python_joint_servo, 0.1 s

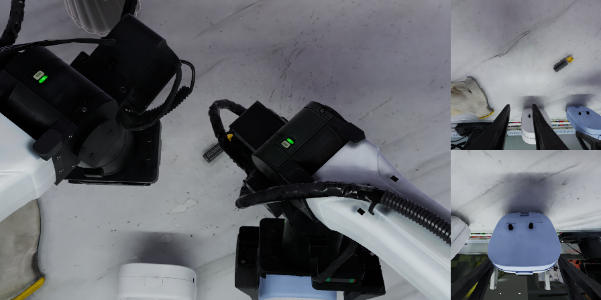R joints 45 108 77 -85 -23 40, 123 -84 89, -56 -1 -83, -1 -100 2, 94. L joints -34 99 81 -71 0 -35, 258 121 112, 0 -2 -100, 0 -100 2, 35. Camera 154 0 753, 19 1 -98, 4 -100 0
right.servo_j([0.779, 1.877, 1.344, -1.477, -0.397, 0.704])
right.gripper.move(0.094)
left.servo_j([-0.602, 1.731, 1.415, -1.237, 0.006, -0.608])
left.gripper.move(0.035)

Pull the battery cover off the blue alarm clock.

right.servo_j([0.764, 1.927, 1.311, -1.391, -0.409, 0.671])
right.gripper.move(0.095)
